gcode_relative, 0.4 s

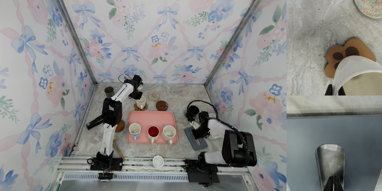R 191 -328 13, -1 0 -100, 27 -96 0, 4. L 480 130 106, 27 -13 -96, -42 -91 0, 6. Camera -133 79 902, 63 0 -78, 1 -100 1

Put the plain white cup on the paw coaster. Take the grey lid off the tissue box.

T1 G91 G1 X0.8 Y-1.3 Z0.9 A0.1 B0.1 C0.5 S3.1
T2 G91 G1 X0.6 Y-0.4 Z-1.3 A0.0 B0.3 C-0.1 S0.0
